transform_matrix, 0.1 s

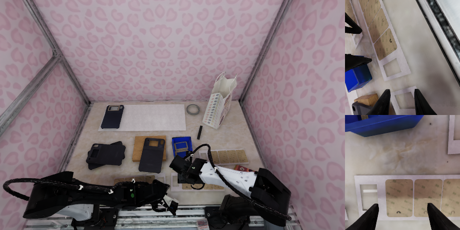R 165 -136 55, 29 0 -96, -1 -100 0, 68. L 103 -23 52, 37 -53 -76, -71 37 -60, 36. Camera -118 -55 890, 64 0 -77, -1 -100 0
right matrix: 0.958 -0.007 0.286 0.165 -0.008 -1.000 0.003 -0.136 0.285 -0.005 -0.958 0.055; gripper: 0.068
left matrix: -0.598 -0.711 0.368 0.103 -0.763 0.365 -0.534 -0.023 0.245 -0.600 -0.761 0.052; gripper: 0.036

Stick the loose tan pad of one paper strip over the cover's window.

right matrix: 0.972 -0.015 0.233 0.154 -0.014 -1.000 -0.008 -0.129 0.233 0.005 -0.973 0.052; gripper: 0.067
left matrix: -0.580 -0.715 0.390 0.107 -0.762 0.307 -0.570 -0.034 0.288 -0.628 -0.723 0.056
